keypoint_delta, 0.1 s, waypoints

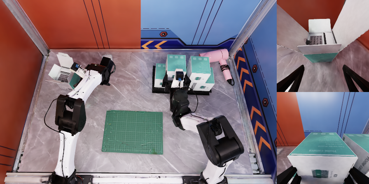R 172 780 480, 6 2 100, 100 -1 -6, 81. L -322 861 500, -82 51 28, 33 1 94, 93. Camera 950, -1 90 44, 100 1 0

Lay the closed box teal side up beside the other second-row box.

R504507497485498501511498501 L500499500502501504498501496
